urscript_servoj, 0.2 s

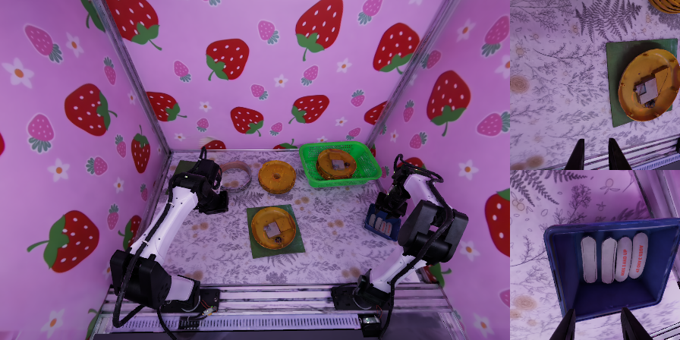R joints -25 101 79 -69 1 8, 286 -455 97, -1 -3 -100, -56 -83 4, 39. L joints -16 80 76 -70 12 -19, 267 192 187, 19 -28 -94, -1 -96 29, 20. Camera -118 77 874, 64 -1 -77, -1 -100 0
servoj([-0.4418, 1.7711, 1.3859, -1.1957, 0.0252, 0.1390]) # right
rq_move(148) # right
servoj([-0.2720, 1.4008, 1.3232, -1.2262, 0.2157, -0.3302]) # left
rq_move(199) # left

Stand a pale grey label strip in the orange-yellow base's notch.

servoj([-0.4434, 1.7808, 1.4061, -1.2138, -0.0080, 0.1214]) # right
rq_move(145) # right
rq_move(201) # left
